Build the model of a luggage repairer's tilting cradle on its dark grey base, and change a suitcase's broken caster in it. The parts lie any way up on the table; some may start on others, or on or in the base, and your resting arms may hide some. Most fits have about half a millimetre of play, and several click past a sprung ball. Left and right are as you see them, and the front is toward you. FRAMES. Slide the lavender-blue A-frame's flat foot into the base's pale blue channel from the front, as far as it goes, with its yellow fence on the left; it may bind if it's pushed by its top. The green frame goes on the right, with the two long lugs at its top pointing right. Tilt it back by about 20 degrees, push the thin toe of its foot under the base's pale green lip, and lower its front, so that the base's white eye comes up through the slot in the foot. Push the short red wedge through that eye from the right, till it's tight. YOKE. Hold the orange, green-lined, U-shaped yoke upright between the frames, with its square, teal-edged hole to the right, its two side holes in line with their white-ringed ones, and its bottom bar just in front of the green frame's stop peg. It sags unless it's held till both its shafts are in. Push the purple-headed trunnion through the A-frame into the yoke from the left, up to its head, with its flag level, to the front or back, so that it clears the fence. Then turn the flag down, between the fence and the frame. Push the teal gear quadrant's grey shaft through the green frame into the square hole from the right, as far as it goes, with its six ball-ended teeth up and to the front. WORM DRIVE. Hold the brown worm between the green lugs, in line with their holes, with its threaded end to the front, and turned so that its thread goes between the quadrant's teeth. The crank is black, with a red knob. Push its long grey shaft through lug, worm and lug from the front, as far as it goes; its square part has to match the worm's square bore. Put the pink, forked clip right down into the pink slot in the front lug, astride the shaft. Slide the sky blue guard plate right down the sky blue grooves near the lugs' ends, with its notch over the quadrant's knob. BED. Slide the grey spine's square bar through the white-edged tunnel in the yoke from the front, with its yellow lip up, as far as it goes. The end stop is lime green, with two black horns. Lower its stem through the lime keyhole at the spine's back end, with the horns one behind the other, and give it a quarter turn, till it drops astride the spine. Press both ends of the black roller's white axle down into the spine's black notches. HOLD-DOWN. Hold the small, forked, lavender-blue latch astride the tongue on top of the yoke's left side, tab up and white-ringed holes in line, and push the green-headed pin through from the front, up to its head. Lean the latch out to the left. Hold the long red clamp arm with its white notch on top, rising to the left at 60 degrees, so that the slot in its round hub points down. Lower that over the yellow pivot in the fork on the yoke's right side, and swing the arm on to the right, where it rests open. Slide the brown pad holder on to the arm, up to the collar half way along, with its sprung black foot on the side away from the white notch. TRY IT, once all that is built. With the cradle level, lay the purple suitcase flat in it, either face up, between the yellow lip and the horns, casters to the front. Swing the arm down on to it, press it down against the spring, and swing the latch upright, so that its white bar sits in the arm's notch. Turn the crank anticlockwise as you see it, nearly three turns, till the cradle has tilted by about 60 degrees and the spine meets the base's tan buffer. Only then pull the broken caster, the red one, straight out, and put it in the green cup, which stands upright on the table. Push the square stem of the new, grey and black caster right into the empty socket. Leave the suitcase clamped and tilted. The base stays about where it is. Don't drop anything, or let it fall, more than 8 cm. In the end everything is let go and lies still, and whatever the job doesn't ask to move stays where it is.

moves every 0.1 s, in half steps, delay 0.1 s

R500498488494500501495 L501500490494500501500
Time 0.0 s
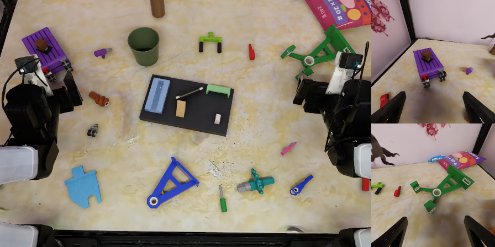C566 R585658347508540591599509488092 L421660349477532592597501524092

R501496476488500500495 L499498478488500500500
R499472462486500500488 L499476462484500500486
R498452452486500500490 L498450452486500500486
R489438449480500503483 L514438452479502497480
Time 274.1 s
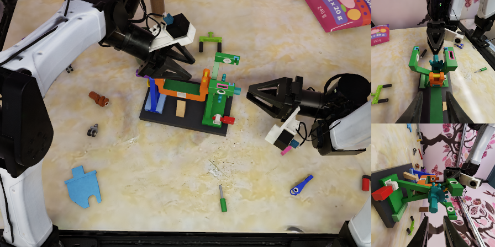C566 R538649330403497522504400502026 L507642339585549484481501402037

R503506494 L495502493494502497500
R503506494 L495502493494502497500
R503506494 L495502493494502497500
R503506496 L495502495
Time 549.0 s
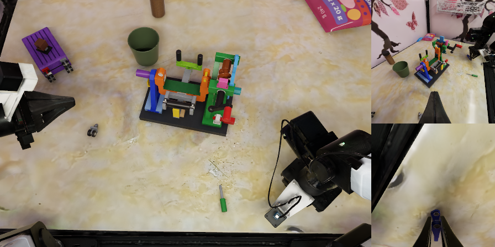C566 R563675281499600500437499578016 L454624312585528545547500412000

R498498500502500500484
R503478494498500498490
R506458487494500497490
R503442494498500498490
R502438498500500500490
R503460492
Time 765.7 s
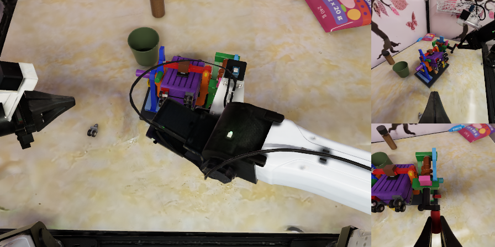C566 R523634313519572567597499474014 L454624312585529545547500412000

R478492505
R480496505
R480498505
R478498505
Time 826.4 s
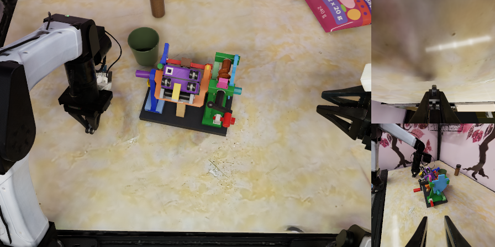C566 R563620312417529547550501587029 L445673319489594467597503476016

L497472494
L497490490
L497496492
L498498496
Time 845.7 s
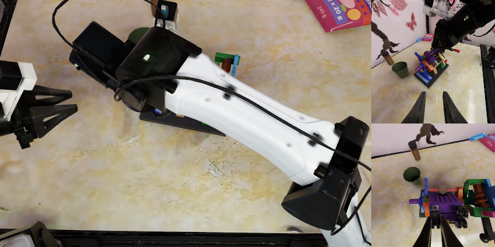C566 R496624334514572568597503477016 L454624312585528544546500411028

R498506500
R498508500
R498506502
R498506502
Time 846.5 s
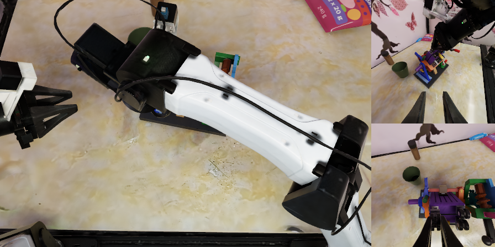C566 R496626334514572568597503477016 L454624312585528544546500411028

R498506502
R498504502
hold
hold
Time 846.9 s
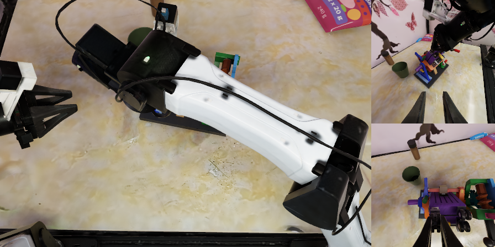C566 R496626334514572568597503477016 L454624312585528544546500411028

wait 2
R498504502
R498506502
R499508504
R499510504
R499512506500500502490
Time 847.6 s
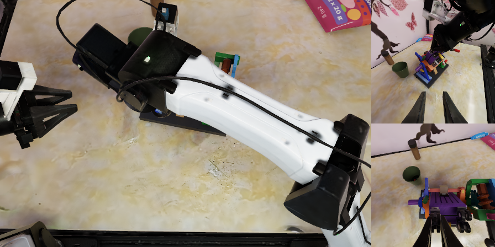C566 R496627335513572568597504477016 L454624312585528544546500411028

R501512506
R503512506
R503514506
R505516505
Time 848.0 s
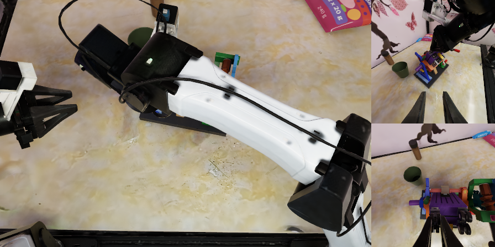C566 R495627335512572568597506477016 L454624312585528544546500411028

R507518505496502497490
R507522505495502495490
R509526505493502493490
R509528505493502493490
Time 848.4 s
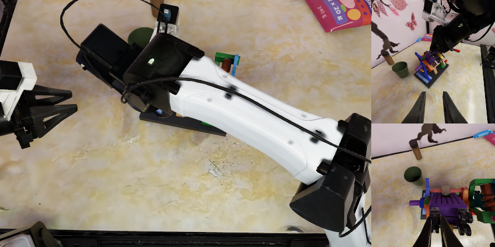C566 R495628335511572568597507478016 L454624312585528544546500411028

R511532505493502491490
R510534503493502491490
R510538503493502489490
R513542504491502489490
R513546504491502489490
R515550504488502487490
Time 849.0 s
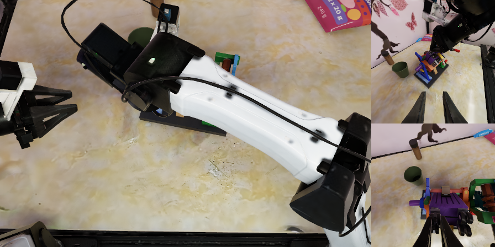C566 R495628336511573568597507478016 L454624312585528544546500411028

R515552504488502487490
R515556504486502486490
R517560504486504486490
R517564504486504486490
R519568504484504484490
R519570504484504484490
R521574503484504482490
R521574503484504482490
R521574503484504482490
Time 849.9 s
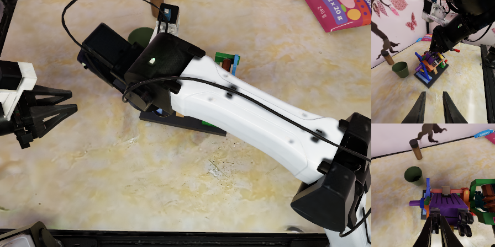C566 R495628336510572568597507478016 L454624312585528544546500411028

R521574503484504482490
R521574503482504482490
R521574503482504482490
R521574503484504482490
R521572503484504482490
R521574503482504482490
R518570500484504482490
R518566498483504480490
R516564498483506480490
R514560498483506480490
R514556498485506480490
R512552498485506480490
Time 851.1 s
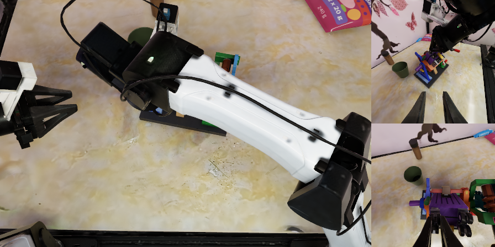C566 R495628336511573568597506478016 L454624312585528544546500411028

R512550498488506481490
R510546499488506481490
R508542499490506483490
R506538499490506483490
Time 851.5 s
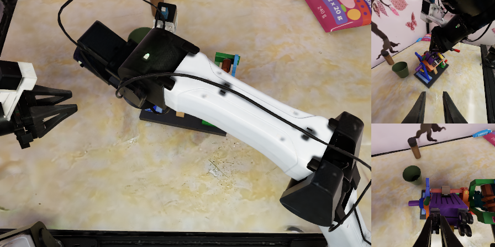C566 R495628336513574566597504477016 L454624312585528544546500411028

R506540501492506485490
R508542503492506485490
R508546503492506487490
R511548505492506485490
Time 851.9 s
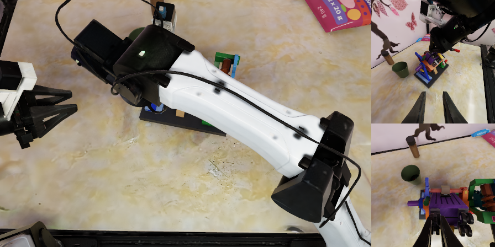C566 R495628336515574565597502476016 L454624312585528544546500411028

R511552505490506485490
R511554505490506485490
R513558504490506483490
R513562504490506483490
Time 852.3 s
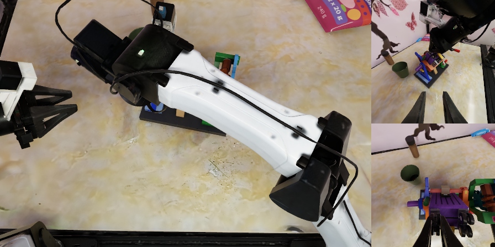C566 R495629336515574565597502475016 L454624312585528544546500411028

R515564504488506481490
R515568506488506481490
R515572506488506481490
R515574506487506479490
R515574506487506479490
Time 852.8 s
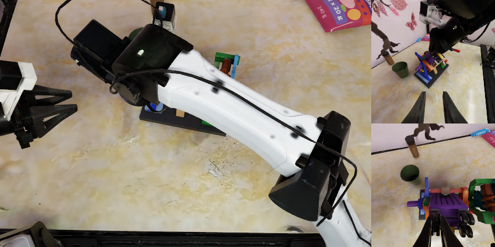C566 R495629337515574565597501475016 L454624312585528544546500411028

R517574506488506481490
R517574506486506482490
R515574506486506482490
R517574506486506482490
R517574506486506482490
R517574506486506482490
R515574506486506482490
R519576506485508480490
R521578503483508478490
R521582503483508476490
R521582503481510476490
R523584503481510476490
R523584503481510476490
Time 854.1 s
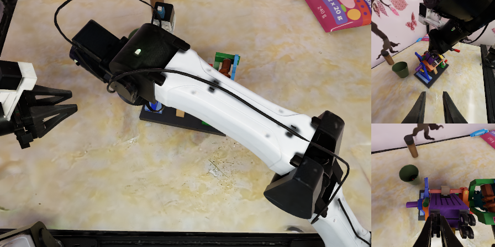C566 R495629337517575564597500474016 L454624312585528544546500411028

R523586503481508476490
R521588505481508476490
R521588503481508476490
R521588503481508476490
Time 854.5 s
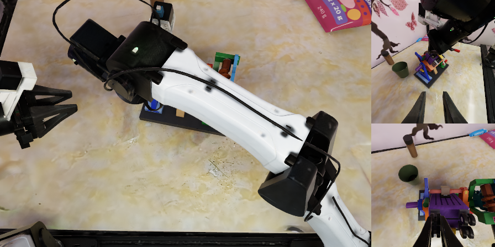C566 R495629337518575564596499474016 L454624312585528544546500411028

R521588503481508478490
R521588503481508478490
R521588503481508478490
R521588503481508478490
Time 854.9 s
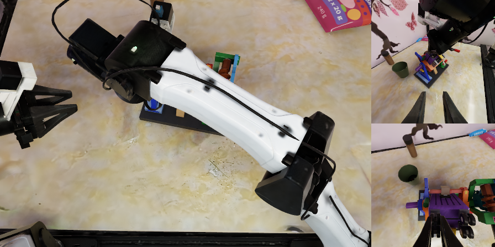C566 R495629337519575564596499473016 L454624312585528544546500411028

R521588503481508478490
R521588503481506478490
R521588503481506478490
R514566502488504483490
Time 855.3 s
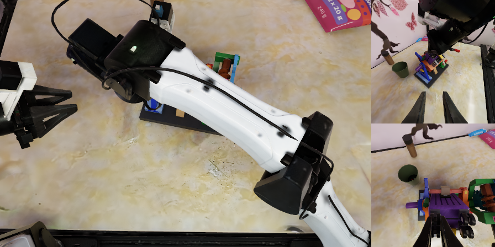C566 R495629337519575564596499473016 L454624312585528544546500411028

R506546501493504489490
R502532500497502492490
R500518498499502496490
R500510498502500498490
R498502496
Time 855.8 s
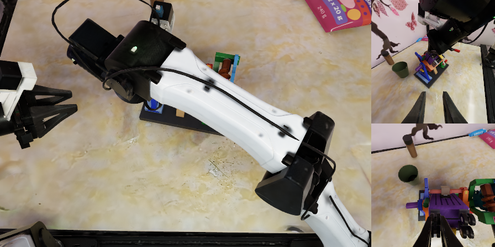C566 R495629337518575564596499473016 L454624312585528544546500411028

R498504496502500498514
R498504496502500498511
R498504496502502498510
R499502496
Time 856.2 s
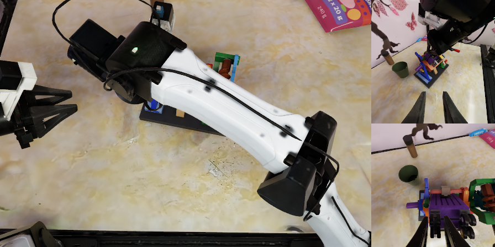C566 R495630337518575564596500473027 L454624312585528544546500411028

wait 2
R491488491505498505500
R484478486506494513500
R483466476509490521500
R480454468510488527500
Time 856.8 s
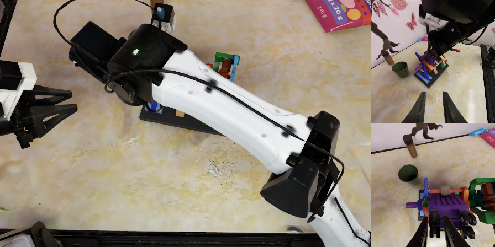C566 R495630337517574565596501473027 L454624312585528544546500411027

R481450462508486527500
R481456462505486526500
R483480474502488516500
R482498484499490508500
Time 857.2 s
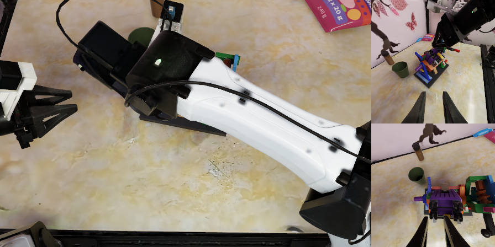C566 R496621331506572569597513478027 L454624312585528544546500411027

R479508495499492504500
R483512494496494502500
R485512494496494501500
R485512494496494501500
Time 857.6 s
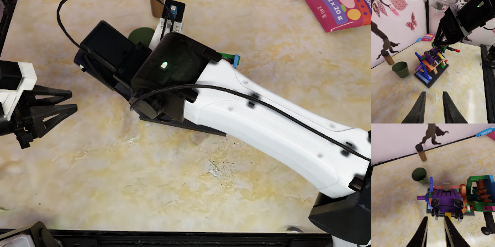C566 R495620331503572570596516479027 L454624312585528544546500411027

R487512494498494500500
R489512495
R496508497
hold
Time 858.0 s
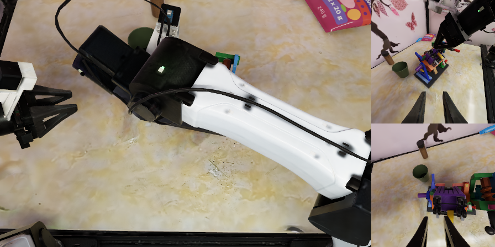C566 R493622330502573569597515481027 L454624312585528544546500411027

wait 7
R502496502
R502496502
R502496500
R502496500
hold
hold
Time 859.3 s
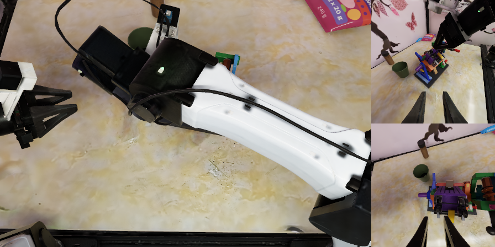C566 R493622330501573569597516482027 L454624312585528544546500411027

hold
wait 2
R517502504489492493500
R533502508480484486500
R556494511467470482500
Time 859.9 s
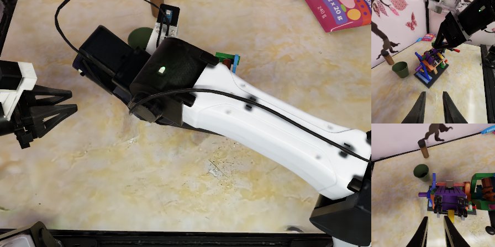C566 R493622330501574568598514483027 L454624312585528544546500411027

R577478516461462483500
R595470516458448489500
R604468507455438496500
R608486494458426505500
